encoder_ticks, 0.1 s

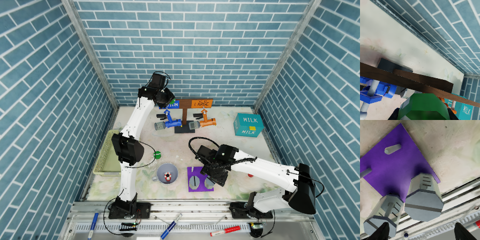R joints 59 81 66 -74 0 92, 122 -103 138, 1 1 -100, -54 -84 -2, 72. L joints -18 123 137 -60 9 -55, 521 111 292, 61 -36 -71, 33 -69 64, 46. Camera -128 61 883, 64 -1 -77, 0 -100 1
2718,2975,2800,1209,2051,3095,72,1847,3446,3606,1370,2152,1418,46

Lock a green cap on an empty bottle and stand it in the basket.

2718,2975,2800,1209,2051,3095,73,1867,3332,3493,1479,2242,1319,0
